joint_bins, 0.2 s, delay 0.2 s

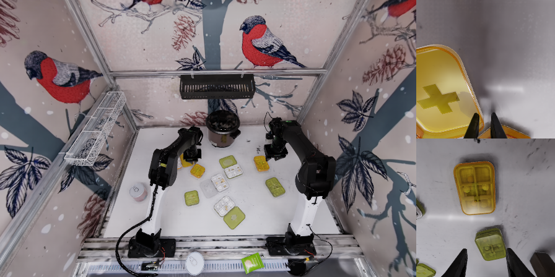R joints 4 115 104 -81 1 0, 379 -283 124, -2 -1 -100, 6 -100 0, 42. L joints -19 138 116 -69 3 -22, 436 141 15, -2 -2 -100, 5 -100 2, 11. Camera -118 50 887, 65 0 -76, -1 -100 -1

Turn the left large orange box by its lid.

128 128 128 128 128 128 117 128 128 128 128 128 128 33
